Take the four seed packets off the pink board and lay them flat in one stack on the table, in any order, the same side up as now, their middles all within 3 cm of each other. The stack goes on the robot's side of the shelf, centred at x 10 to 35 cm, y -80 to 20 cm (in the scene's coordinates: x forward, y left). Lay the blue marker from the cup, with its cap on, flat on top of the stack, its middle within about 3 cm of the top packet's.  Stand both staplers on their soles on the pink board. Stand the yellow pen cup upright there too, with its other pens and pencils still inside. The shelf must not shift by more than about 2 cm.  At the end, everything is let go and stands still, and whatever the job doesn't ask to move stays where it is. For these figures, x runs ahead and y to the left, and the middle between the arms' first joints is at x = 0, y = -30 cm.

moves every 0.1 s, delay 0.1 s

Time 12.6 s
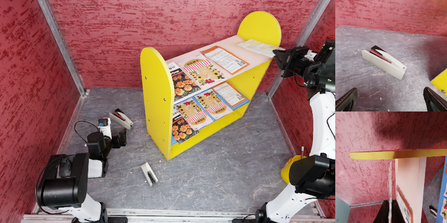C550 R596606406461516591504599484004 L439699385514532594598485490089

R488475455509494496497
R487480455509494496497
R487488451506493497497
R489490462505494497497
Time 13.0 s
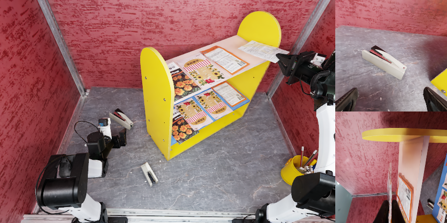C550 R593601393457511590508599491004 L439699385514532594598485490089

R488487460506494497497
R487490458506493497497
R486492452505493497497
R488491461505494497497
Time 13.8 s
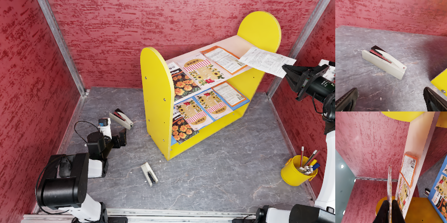C550 R588596370447504585514599504004 L439699385514532594598485490089

R479506450502489496497
R482511458500490497497
R482519462498489498497
R481528465496488498497
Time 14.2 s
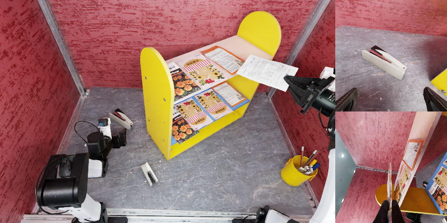C550 R583596357440503580519598511004 L439699385514532594598485490089

R484528470496490499497
R483531472495489499497
R482536473495489498497
R482536476495490498497
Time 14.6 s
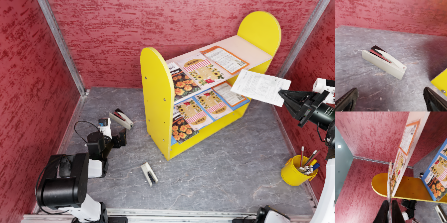C550 R579604350432506573521597511004 L439699385514532594598485490089

R483542479493490498497
R482545481493489498497
R482549482492489498497
R484538485493491500497
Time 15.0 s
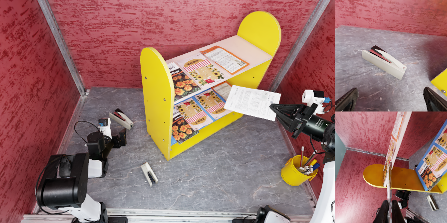C550 R576616346427512567524597508004 L439699385514532594598485490089

R483537484493491500497
R483538484494490499497
R480546483493489499497
R484537485493491500497
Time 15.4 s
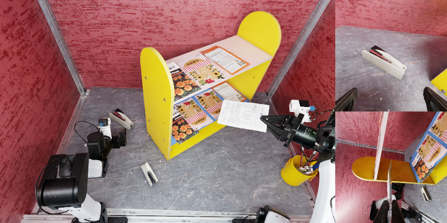C550 R572627344422517560526596506004 L439699385514532594598485490089

R484537485493491499497
R484537485494491498497
R482546484492490498497
R486539487492493498497
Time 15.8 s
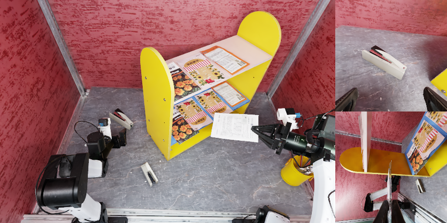C550 R568638341417521552527596505004 L439699385514532594598485490089

R487538487492493498497
R486539486493492497497
R484546485491491497497
R488537487492493498497
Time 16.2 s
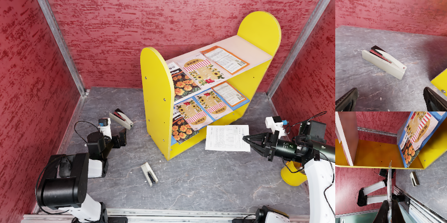C550 R564650339414526544530595502004 L439699385514532594598485490089

R489536488493493497497
R488538488494492497497
R485545486492490497497
R488536488493493497497
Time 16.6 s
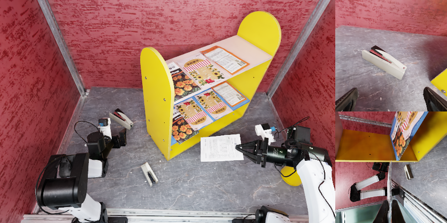C550 R561661336411531535533595499004 L439699385514532594598485490089

R489535489494493497497
R488536488495493497497
R486544486493491497497
R490535489494493497497
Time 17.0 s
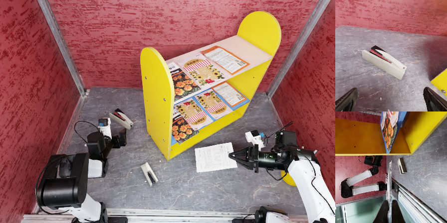C550 R557673334410535526535593498004 L439699385514532594598485490089

R491535490494494497497
R490537490495493497497
R488542487494492497497
R490545488494493497497
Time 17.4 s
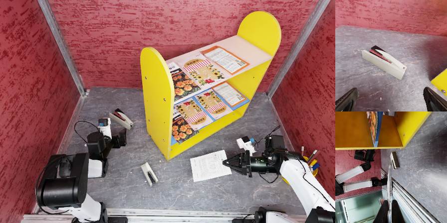C550 R554684332409538517538592496004 L439699385514532594598485490089

R492544491496495497497
R494535492497496498497
R496534494498498498497
R498535496
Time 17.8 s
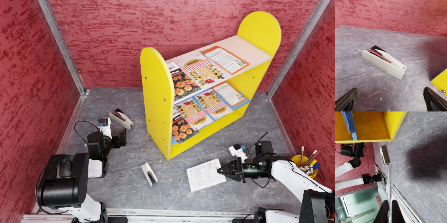C550 R552696331409541512541591496004 L439699385514532594598485490089

R499537495496500492517
R499535495495500485517
R502528496496500481531
R506527495494501478518
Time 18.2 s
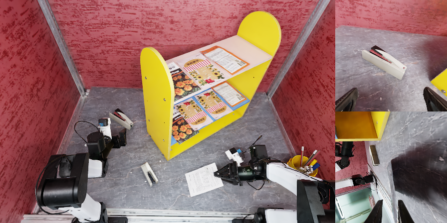C550 R551706331414550510550587498028 L439699385514532594598485490089

R517522493493503479519
R524515491493503481510
R521507491494502486505
R525492490494501489513
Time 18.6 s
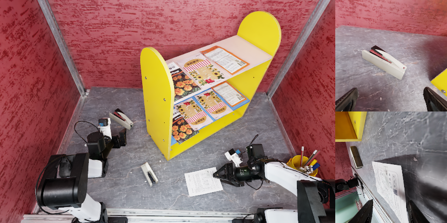C550 R556711331424564511564576495047 L439699385514532594598485490089

R528479486494500492513
R523480487494500494507
R511488481494498497500
R501498477491497499500
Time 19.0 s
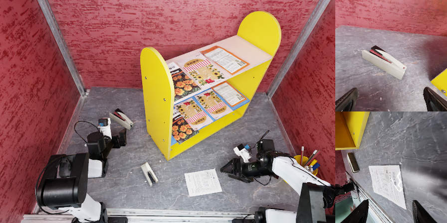C550 R564706334429569515569572496059 L439699385514532594598485490089

R500500479492498500500
R500500483493499500500
R499500485494499500500
R499499488494500500500
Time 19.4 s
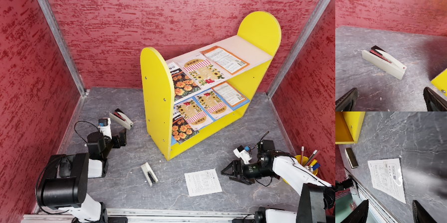C550 R563706331429570511569572495059 L439699385514532594598485490089

R499499491495500500500
R500500494497501500500
R500500497
hold
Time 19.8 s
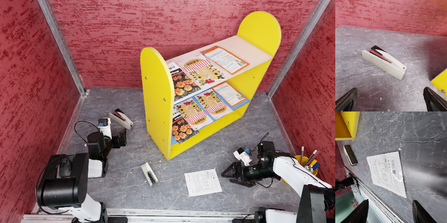C550 R563706329429570508570571493059 L439699385514532594598485490089

hold
hold
hold
hold
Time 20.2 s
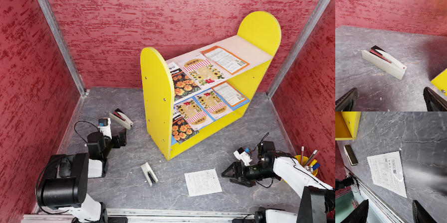C550 R563706329429570509570571493059 L439699385514532594598485490089

hold
R501482513502506503500
R503462526505513507500
R504443538508518510506
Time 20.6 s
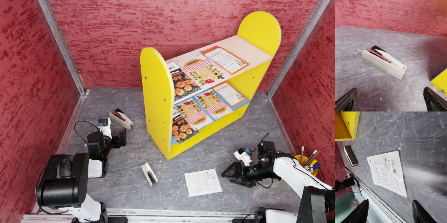C550 R564704330429570512569572489059 L439699385514532594598485490089

R503431545510520513506
R501430544509520514518
R501431542507520515515
R502431543508521516515
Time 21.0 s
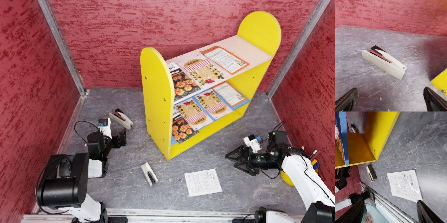C550 R566685342428561533559579482079 L439699385514532594598485490089

R503428546509521516508
R504426548511522515500
R504423549512522514500
R505422550513522514500
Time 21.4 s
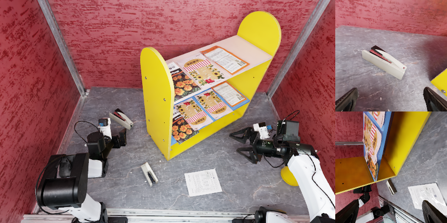C550 R567668354431550552543587475087 L439699385514532594598485490089

R506421550514522513500
R506421551514523512500
R505440539512517508500
R506440540512517508500
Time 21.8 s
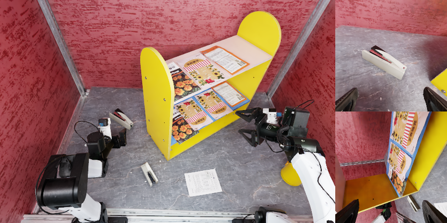C550 R568649366438537569528593475087 L439699385514532594598485490089

R508438542512519509500
R508427547514522510500
R507438536514517507500
R507439536514517507500
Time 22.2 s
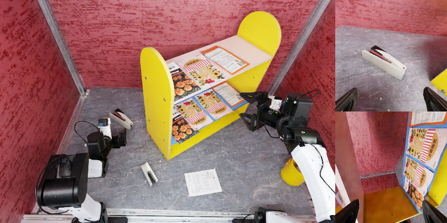C550 R569635377448529580517596477087 L439699385514532594598485490089

R506441538512518508500
R499444545512516507500
R495448547512514506500
R497462534511511504500
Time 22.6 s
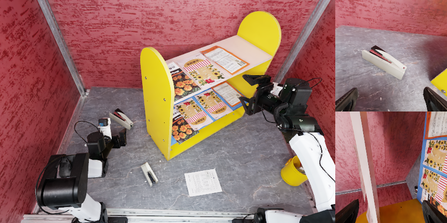C550 R568625388457522587508597479087 L439699385514532594598485490089

R494473531509508502500
R491478528509506501500
R487476530510504501500
R491477523510503501500
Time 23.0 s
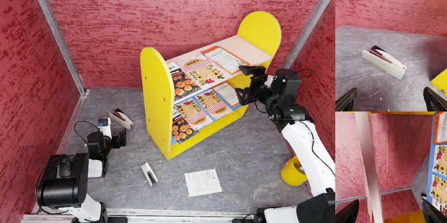C550 R565625396461522589506597478087 L439699385514532594598485490089

R493476519510502500500
R493474517510502500500
R491473517510501500500
R490476516510501500500
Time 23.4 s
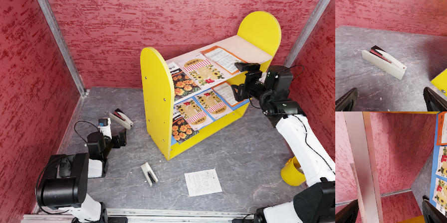C550 R563624400462522590506598479087 L439699385514532594598485490089

R492479515509501501500
R493478514509502501500
R493477514509501501500
R493476514509501501500
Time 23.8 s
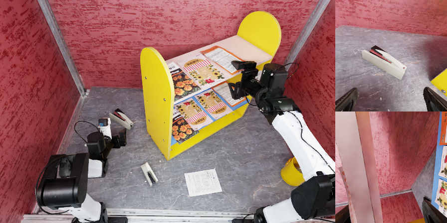C550 R561625403462522590505597478087 L439699385514532594598485490089

R494476512509501500500
R495477510509501500500
R496478507509501500500
R497478506509501500500
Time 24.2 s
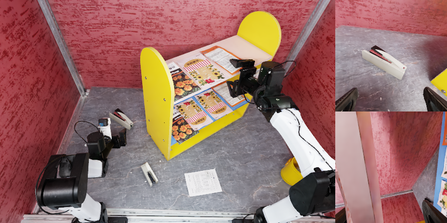C550 R560625405462522590505598479087 L439699385514532594598485490089

R497478506509501500500
R497478506509501500500
R497481505508500500500
R499486504506500500500
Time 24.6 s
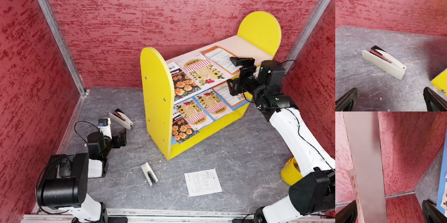C550 R559621406463517591505599484087 L439699385514532594598485490089

R500493502503500500500
R500498501
hold
hold
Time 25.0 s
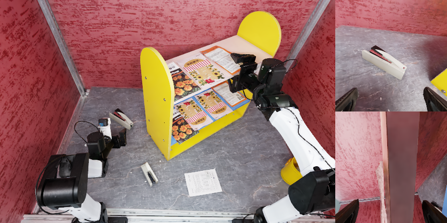C550 R559619406463514592505599487087 L439699385514532594598485490089

hold
hold
R500510501500500500486
R500519501500499500486
R500519501499499500460
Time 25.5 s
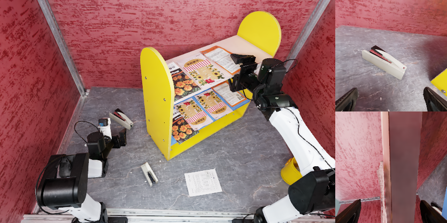C550 R559619407463513592505599488074 L439699385514532594598485490089

R500517500498499500460
R500505499500499500476
R501510498498499500495
R501512498497499500500
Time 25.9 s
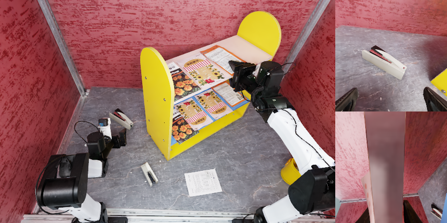C550 R559621407463511592505599490034 L439699385514532594598485490089

R501512498496499500500
R501512498496500500500
R504512492496500499500
R507511486496500499500
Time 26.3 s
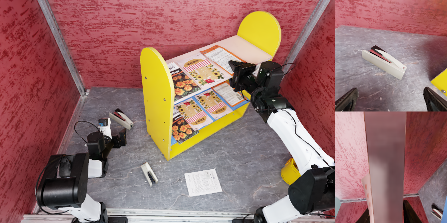C550 R559621407463510592505599491034 L439699385514532594598485490089

R510511482495500499500
R510511481495499499500
R511510481495500500500
R512509481495500500500
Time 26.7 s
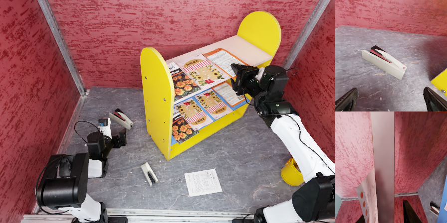C550 R562621402462510592505599491034 L439699385514532594598485490089

R509497487495500500508
R506485493496500500508
R506483494497500500500
R507481494
